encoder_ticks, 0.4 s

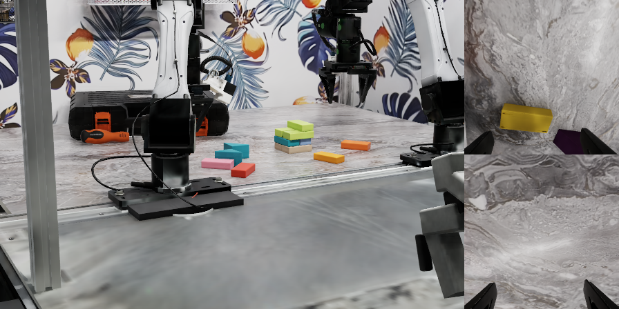R joints -1 110 87 -66 0 13, 363 -312 83, 0 0 -100, -24 -97 0, 81. L joints -29 126 102 -69 0 61, 363 113 55, -5 3 -100, -100 -2 5, 80. Camera -1104 759 360, 87 -45 -23, -46 -89 0
2042,3305,3036,1303,2052,2198,81,1722,3477,3213,1258,2048,2747,80

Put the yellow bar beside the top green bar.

2042,3305,3036,1303,2052,2198,81,1751,3464,3159,1333,2047,2941,81
